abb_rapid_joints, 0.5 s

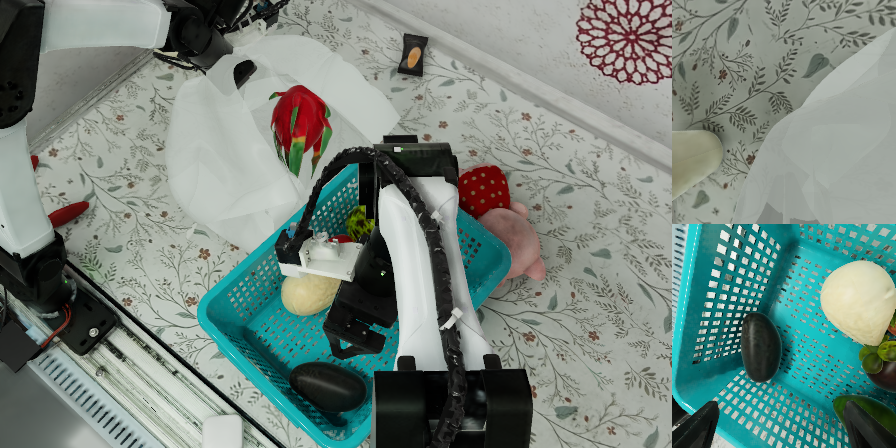R joints 39 109 92 -87 -18 -72, 205 -76 132, -34 9 -93, 90 33 -30, 91. L joints 3 109 72 -25 -10 15, 445 351 65, 46 19 -87, -12 -96 -27, 3. Camera 7 -204 795, 38 30 -88, 62 -79 0
T_ROB_R: MoveAbsJ [39.0,108.7,92.2,-86.5,-17.7,-71.6], vmax, fine, tool0;
T_ROB_R: g_MoveTo 91.1;
T_ROB_L: MoveAbsJ [2.7,109.0,71.6,-25.4,-9.8,15.4], vmax, fine, tool0;
T_ROB_L: g_MoveTo 3.3;

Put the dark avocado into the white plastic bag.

T_ROB_R: MoveAbsJ [38.9,107.1,92.2,-90.2,-18.9,-72.9], vmax, fine, tool0;
T_ROB_R: g_MoveTo 91.8;
T_ROB_L: g_MoveTo 0.0;
